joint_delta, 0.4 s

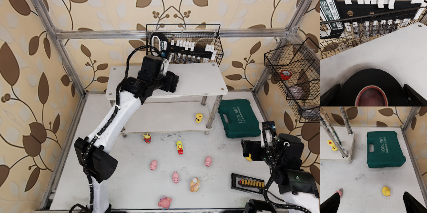R joints -10 37 43 -41 -7 -7, 241 -323 221, 82 -1 -57, -1 -100 0, 93. L joints -31 113 125 -43 -2 -1, 484 27 361, 77 -41 -49, -47 -88 0, 93. Camera -117 51 882, 64 1 -77, -1 -100 -2

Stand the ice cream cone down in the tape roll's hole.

L501501553493499497501
